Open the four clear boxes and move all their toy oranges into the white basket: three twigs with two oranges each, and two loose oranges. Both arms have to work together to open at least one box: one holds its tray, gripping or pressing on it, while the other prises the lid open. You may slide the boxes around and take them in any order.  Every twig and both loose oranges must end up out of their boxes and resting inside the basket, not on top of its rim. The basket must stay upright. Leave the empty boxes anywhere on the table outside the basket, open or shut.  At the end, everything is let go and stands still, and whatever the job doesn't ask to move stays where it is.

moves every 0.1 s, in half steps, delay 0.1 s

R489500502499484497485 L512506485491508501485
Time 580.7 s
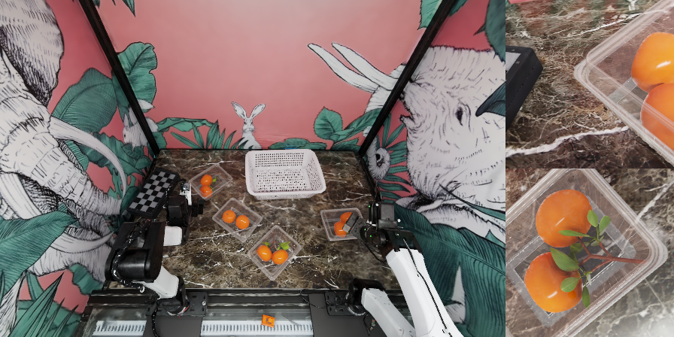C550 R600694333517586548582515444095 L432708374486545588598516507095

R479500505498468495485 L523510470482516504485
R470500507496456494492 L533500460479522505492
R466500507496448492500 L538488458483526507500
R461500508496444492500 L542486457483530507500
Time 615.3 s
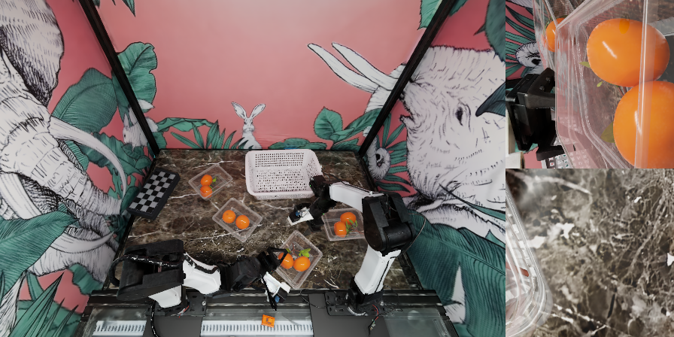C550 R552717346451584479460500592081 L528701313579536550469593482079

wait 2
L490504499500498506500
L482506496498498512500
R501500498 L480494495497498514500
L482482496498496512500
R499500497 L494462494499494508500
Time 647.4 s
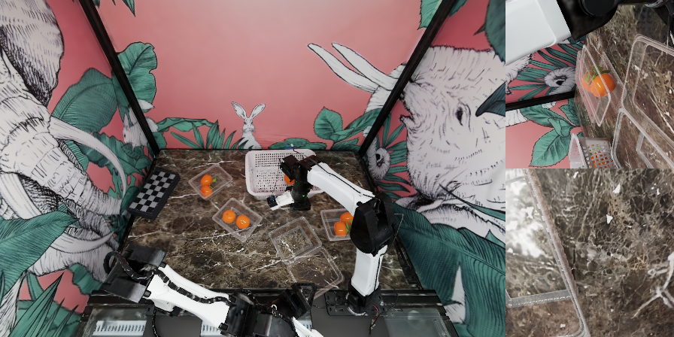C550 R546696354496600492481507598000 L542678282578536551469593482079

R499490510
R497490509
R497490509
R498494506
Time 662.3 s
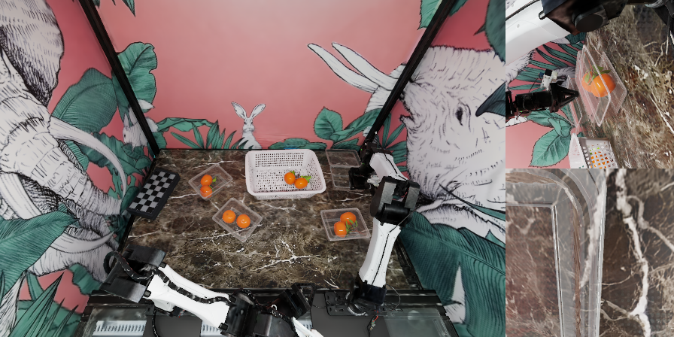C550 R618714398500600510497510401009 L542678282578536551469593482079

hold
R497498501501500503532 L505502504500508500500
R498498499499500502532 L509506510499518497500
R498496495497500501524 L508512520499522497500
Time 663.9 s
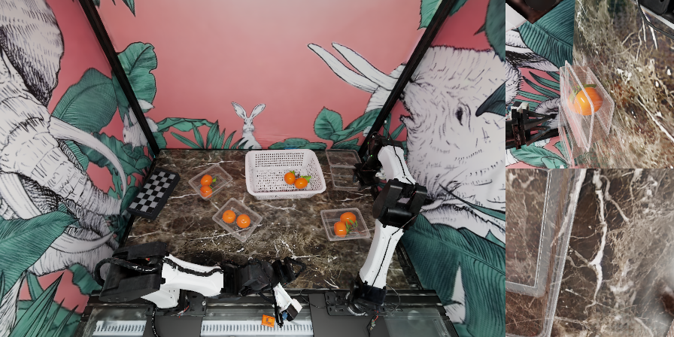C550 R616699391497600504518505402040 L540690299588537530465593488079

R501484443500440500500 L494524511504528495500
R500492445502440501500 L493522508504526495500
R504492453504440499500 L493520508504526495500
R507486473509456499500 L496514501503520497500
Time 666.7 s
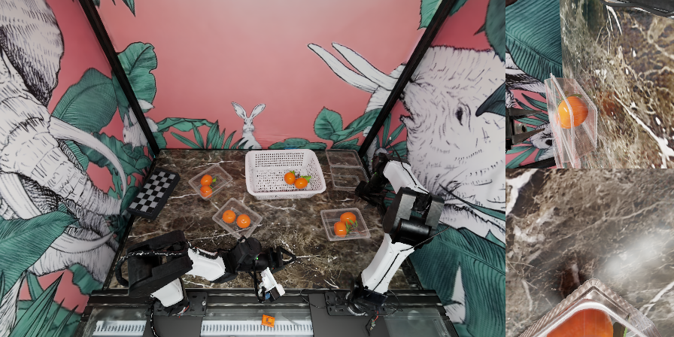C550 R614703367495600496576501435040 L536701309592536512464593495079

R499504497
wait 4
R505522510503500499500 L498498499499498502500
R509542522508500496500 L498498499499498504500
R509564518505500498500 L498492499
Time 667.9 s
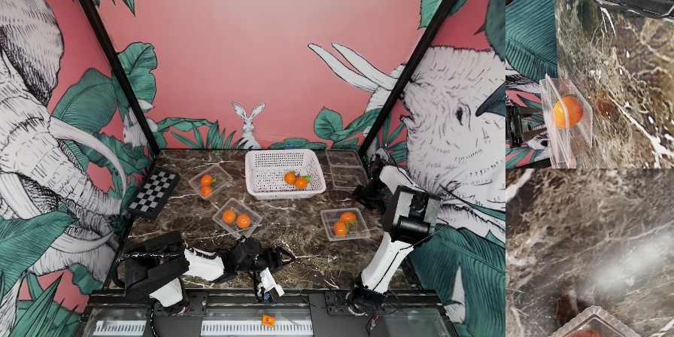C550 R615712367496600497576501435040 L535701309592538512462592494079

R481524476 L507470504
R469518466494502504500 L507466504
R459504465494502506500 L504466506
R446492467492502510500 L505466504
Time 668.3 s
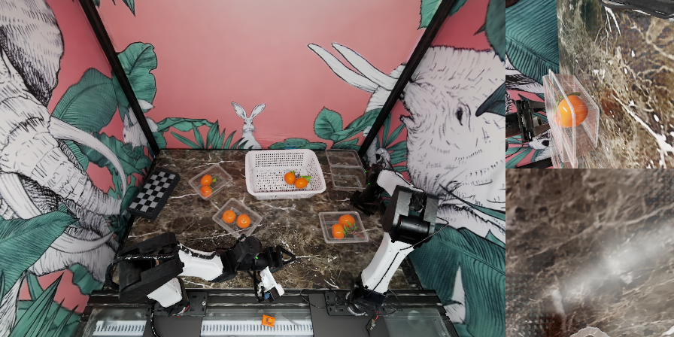C550 R613716362495600492576499435040 L535699309592539512462592494079

R433492456488502515500 L505466504
R421494441483502519500 L507466504
R413496434480504521500 L507466504
R428494446485504518500 L505470504
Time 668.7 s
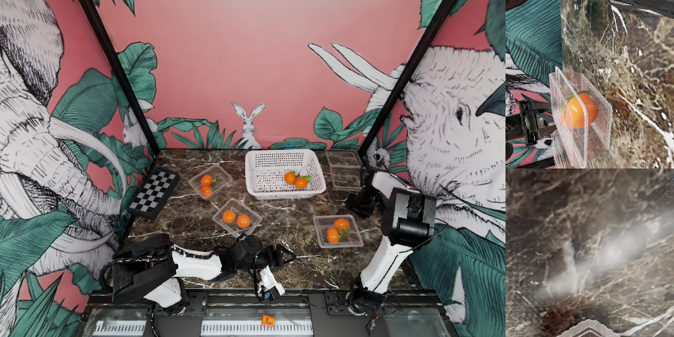C550 R605715357491599487577498436041 L535697309592539512462592494079

R428494446485504518500 L505470504
R425494442483504519500 L504470506
R435494450485504518500 L505470504
R430494446483504519500 L505466504
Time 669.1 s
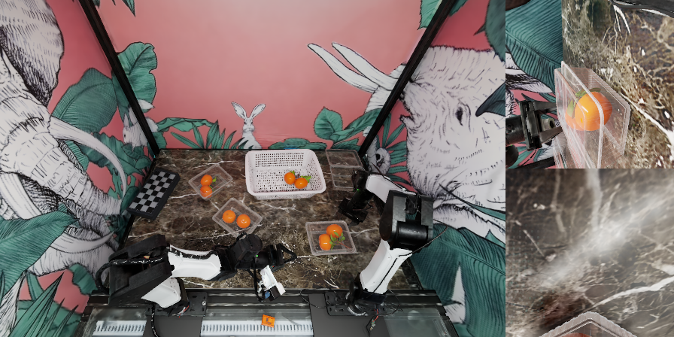C550 R595715350485597480577499436041 L535695309591539511461592494079

R425494440483504519500 L505466504
R435494448483504518500 L506468506
R432492445483504518500 L506468506
R439492451483504518500 L505468504
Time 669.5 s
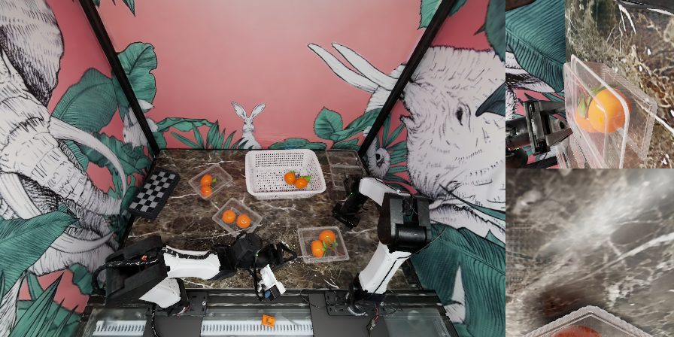C550 R587715343479594473578500437041 L535694309591539511461592494079

R438494447482504515500 L505466504
R452492460487504513500 L505468504
R459492460487504513500 L504470506
R464492462488504511500 L502472505
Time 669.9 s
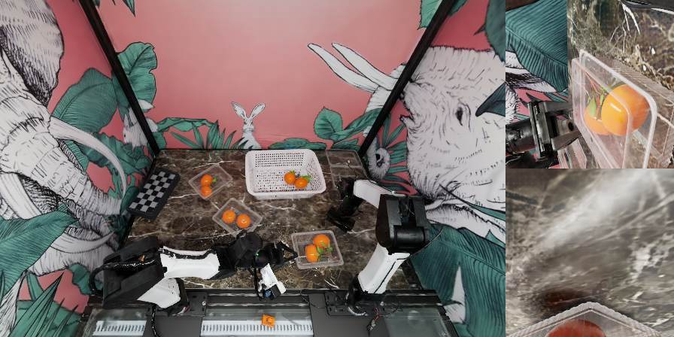C550 R580715339475592468578500437041 L535692309591539511461592494079

R462494462488502511500 L504468506
R464494462488502511500 L505468504
R467494466489502509500 L507468504
R474492470491504507500 L505472504
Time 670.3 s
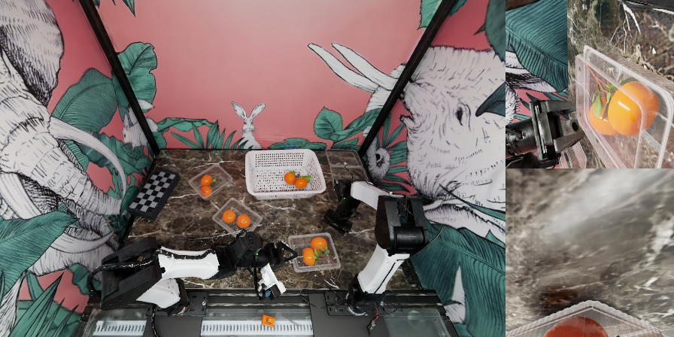C550 R577715336473590466578500438041 L535692309591539511461592494079

R476494471491502507500 L505468504502498494500
R477494469489502507500 L507462504502498494500
R475496468489500507500 L507456504504498493500
R477496469490500505500 L507458504504498493500
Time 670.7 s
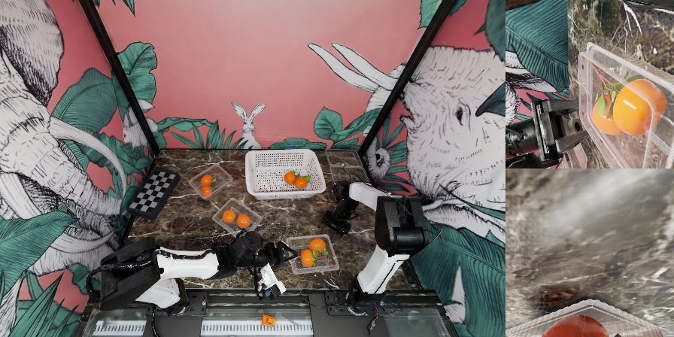C550 R575715334472589464579500439041 L535691309591539511461592494079

R482494473490502505500 L505466504502498494500
R487494476492502506500 L505474504
R488492479492504506500 L506474502
R488492479492504504500 L506474502
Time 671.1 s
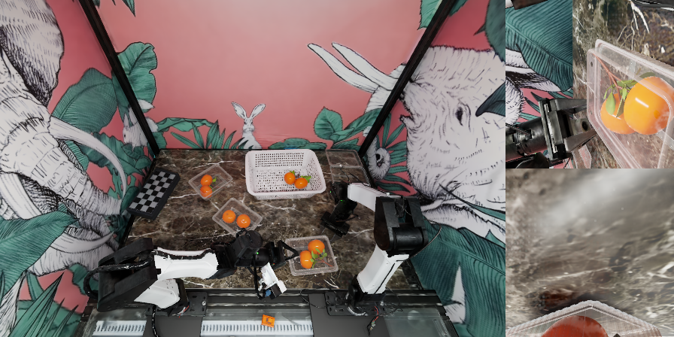C550 R574715333472589463580500439041 L535689309592538512462592494079

R488492479492504504500 L506474502502498494500
R489494482494502504500 L505476504
R492496487 L502486505
R496498494 L501494503
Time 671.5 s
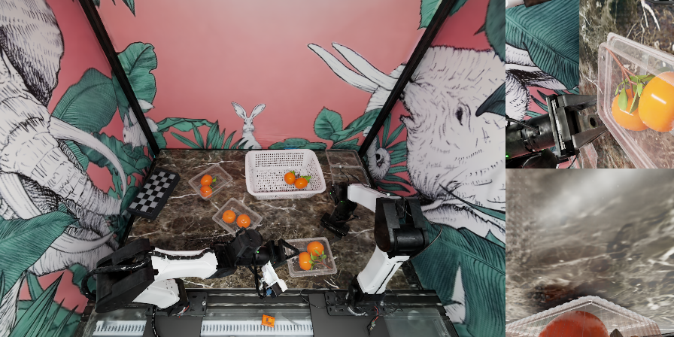C550 R573714331471587462579500438041 L536686310592536513464593495079

hold
hold
hold
hold
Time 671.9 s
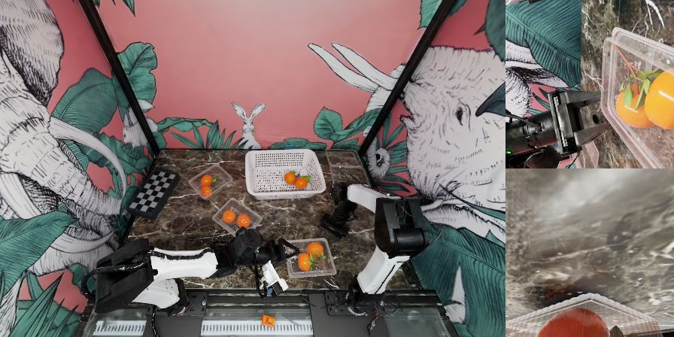C550 R572714331470587461579500438041 L536686310592536513464593494079

R509490499494498498540 L497504497501502498500
R516480495490498499540 L495506496503502497500
R516450497490500499521 L491512495504502495500
R513430498490502499500 L487516494504504495500
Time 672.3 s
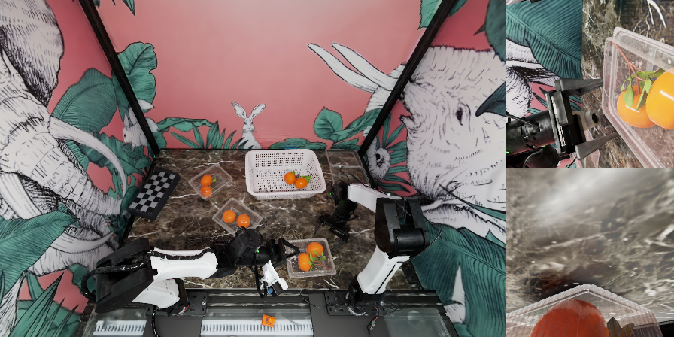C550 R572712330470586459579498438080 L536686310593535514465594495079

R511428498492502499500 L487518494
R514424496498514499500 L488522492503506497500
R516422495502526501500 L485530488504508495500
R521440495506538500500 L481540489503508497500
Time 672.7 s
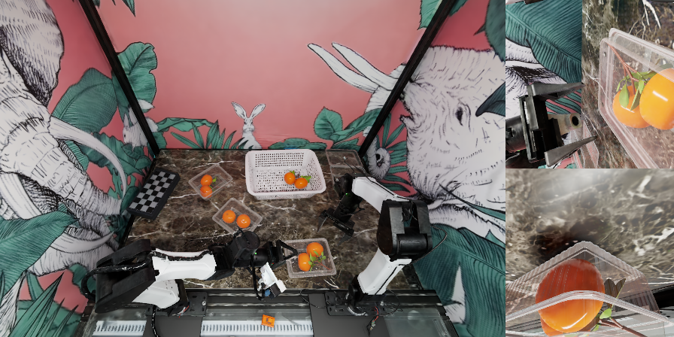C550 R573702330468585458577497436080 L534688310593534514466594495079

R522458493506546500500 L481548489502508501500
R522484486504548501500 L487544489502506501500
R520502477499548502500 L491540490502506501500
R520514479499548504500 L494536492502506501500
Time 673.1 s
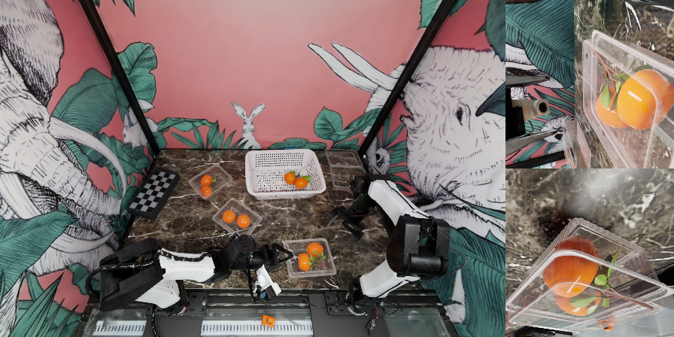C550 R577694328460586469560500420080 L532693309593534513466594495079

R520518486503548503500 L497534490502506501500
R519522488504548501500 L503534492502506501500
R519526488504548499500 L507534492502506501500
R515520499504534499500 L505528491502506501500
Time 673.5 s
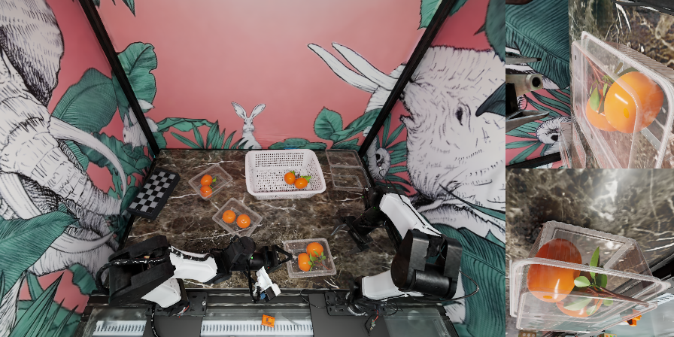C550 R579696322452585478539499408080 L532697309593535513466594495079

R514520503504530499500 L506522494502506501500
R513520505506528500500 L508516494
R513520498504526499500 L509518493501504503500
R513516500504522499500 L509514493
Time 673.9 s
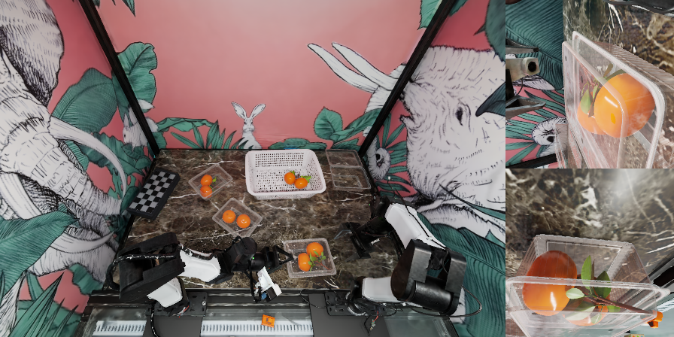C550 R581699320449585486523498403080 L533700309593535512465593494079

R512514502504516499500 L511506493
R510514501504516499500 L512506496
R511514499504514499500 L512508496
R511514499505514498500 L510510495501504503500
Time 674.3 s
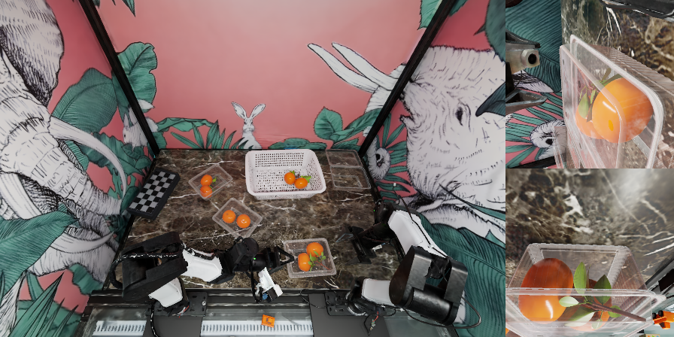C550 R581700318447584491515498401080 L534700309593536512465593494079

R510512501503512499500 L508508496
R509510505503508497500 L506508496
R507508509 L504514495
R507506511 L502516494
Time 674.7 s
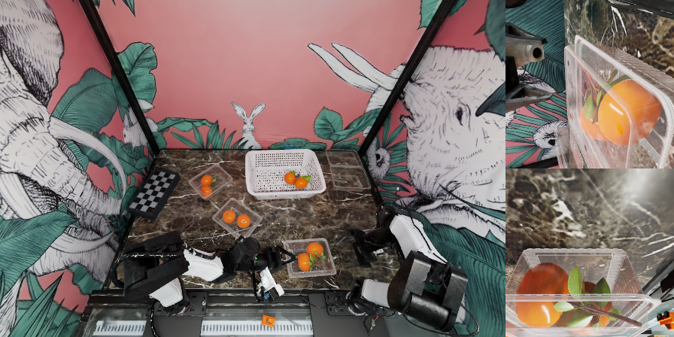C550 R582701316447584493510498401080 L535699309593535512465594495079

R509506511 L502516494
R509506511 L500512494
R509506511 L502506494
R507506509 L501502496
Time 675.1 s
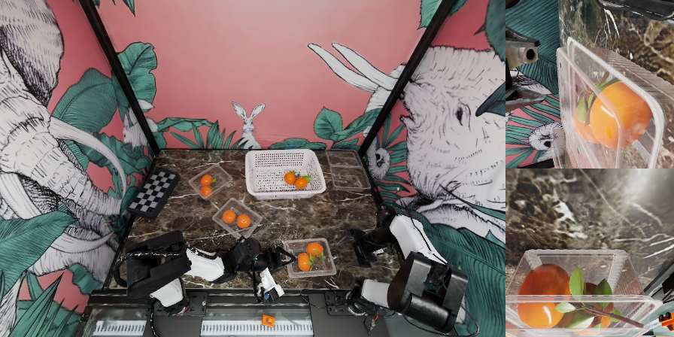C550 R582701317447585494509499400080 L535701309592537511464593495079

R504504506
R503504503
hold
hold
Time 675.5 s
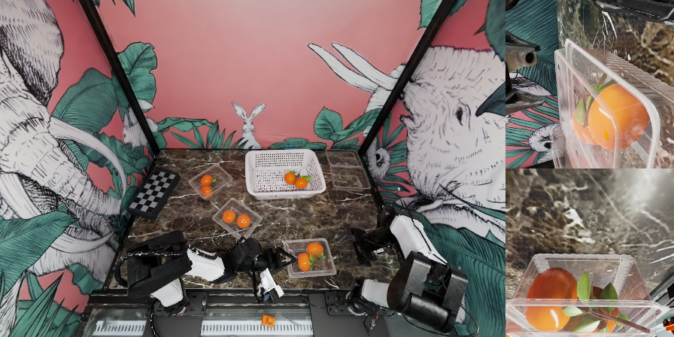C550 R583702318448585496509500400080 L535701309592537511463593495079

hold
hold
hold
R504524508503500499500
R507546517508500496500
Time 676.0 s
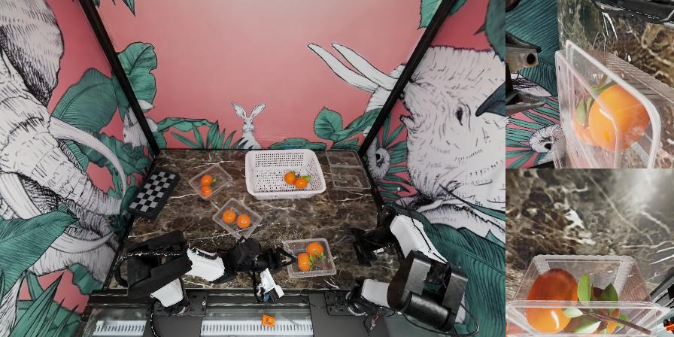C550 R583702318448585496509500400080 L535701308592537510463593496079

R501562515508500496500
R497564514507502498500
R486546510503504499500
R477530505500502500500
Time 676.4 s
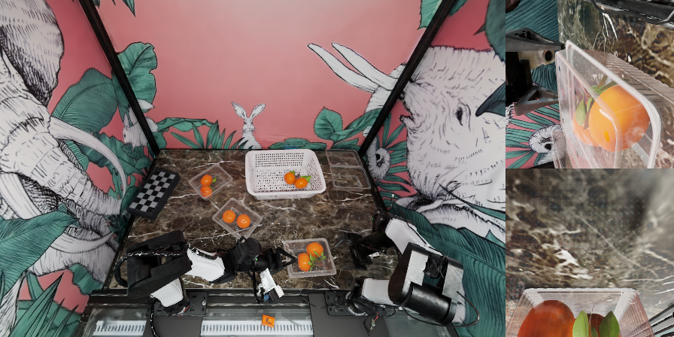C550 R582712317448585495508499400080 L535701308592537510463593496079

R473512505
R473502504
R475496506
R477494507
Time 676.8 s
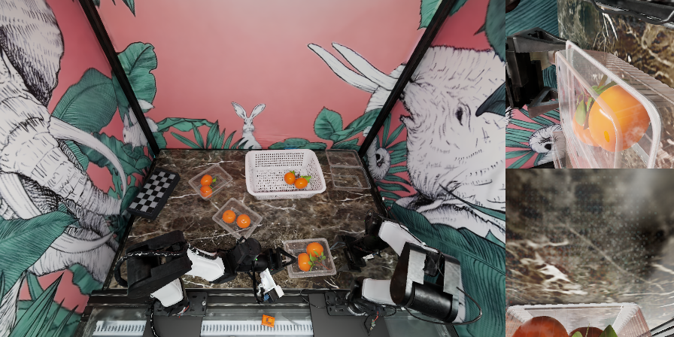C550 R579715316448585493508497400080 L535701308592537510463593496079

R475494506
R475496506
R473496504
R473496504503500503500 L500498500
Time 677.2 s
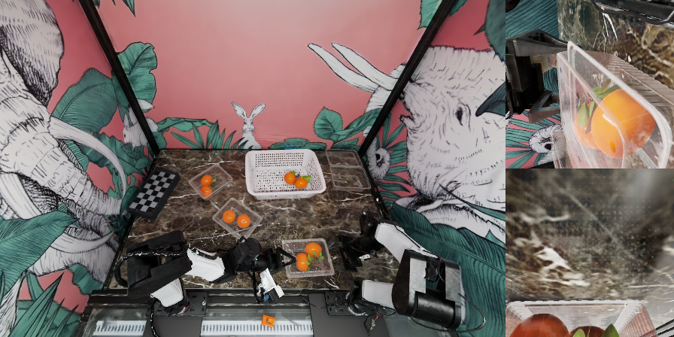C550 R575715316449586494508498400080 L535701308592537510463593496079

R480494502 L504498501
R489494502503498503500 L508498501
R492494504 L512498502
R493494502 L516496503
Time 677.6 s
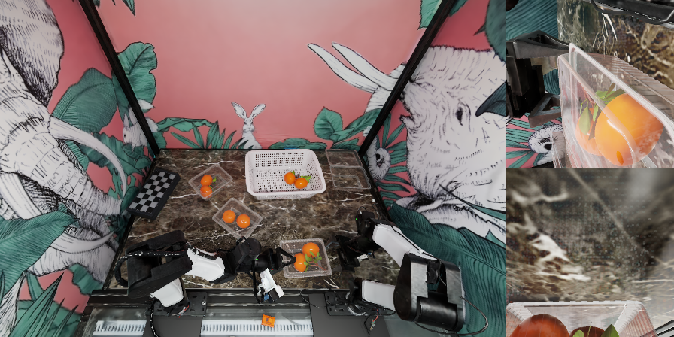C550 R574715316449586494508498400080 L536701308592537510463593495079

R491494501 L518498502
R489492501 L519498500
R490492499 L517502500
R494494498 L512504502
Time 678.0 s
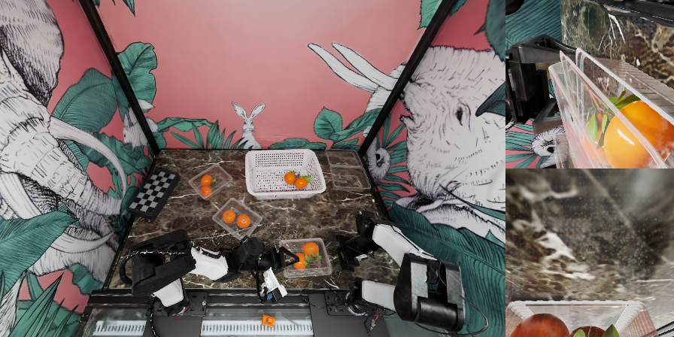C550 R573715317448585494509499400080 L539701308593536509464593496079

L508502503
L503502503
L501504504
L498504506
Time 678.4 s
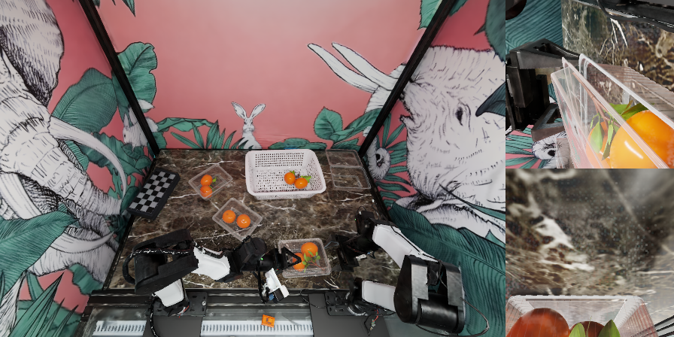C550 R572714316447585494509499400080 L540701308593536509464593497079

L498504506
L499502504
hold
hold
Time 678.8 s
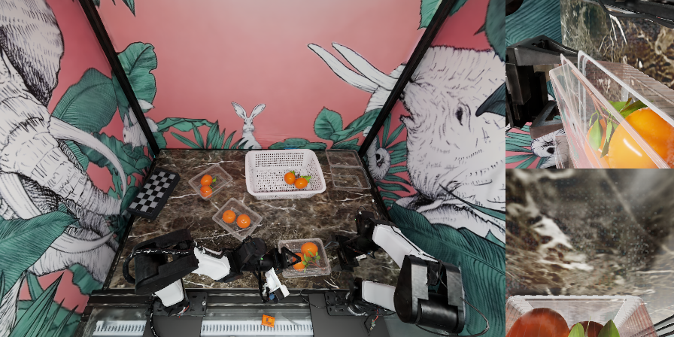C550 R572714316447585494509499400080 L540701309593536510464593496079

hold
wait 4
L497494497
R501500503 L491488495
R499500502 L492472499
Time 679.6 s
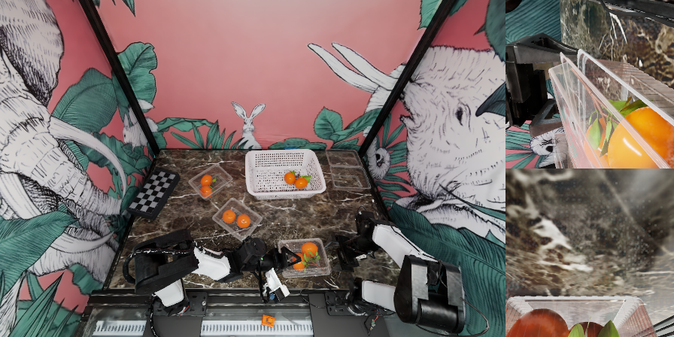C550 R572714316447585494509499400080 L540701309592537510464593496079

L492456504
R497500501 L494442513
L495434520
R497500503 L494434530
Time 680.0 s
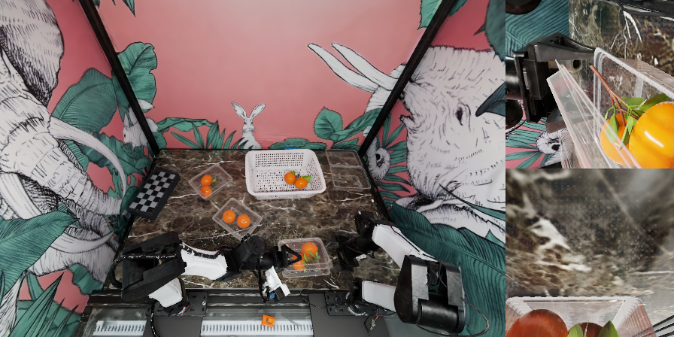C550 R572714316447585494509498400080 L540694309593536511465593496079

R497500503 L489436538
R497500503 L487444549499506504500
R497500503 L485450550499508504500
R496500499 L485458556499508504500
